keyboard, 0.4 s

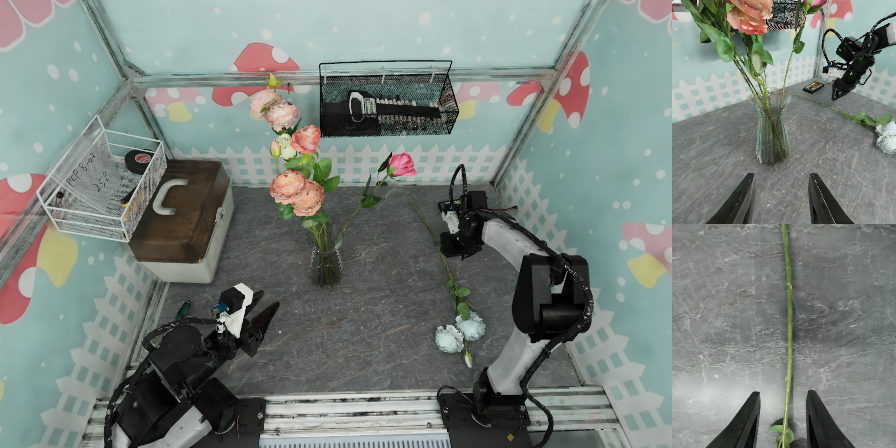R 340 812 541, -7 94 34, 99 1 16, 33. L -135 619 283, 58 16 80, 81 1 -59, 35. Camera 889, 1 79 62, 100 -1 0

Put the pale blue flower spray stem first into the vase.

R> w1 L> d1 f1
